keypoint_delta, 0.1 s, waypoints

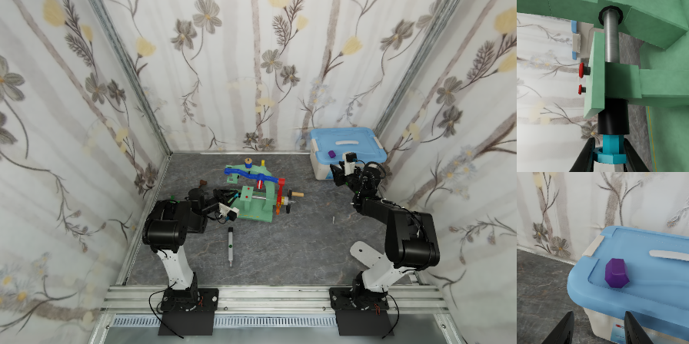R 345 702 608, -33 18 93, 94 -6 34, 43. L -105 789 514, 81 16 57, -4 98 -21, 24. Camera 897, 0 78 63, 100 0 0

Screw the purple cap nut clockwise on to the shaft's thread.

R502494516505494506516499502 L500500500504486499503512493
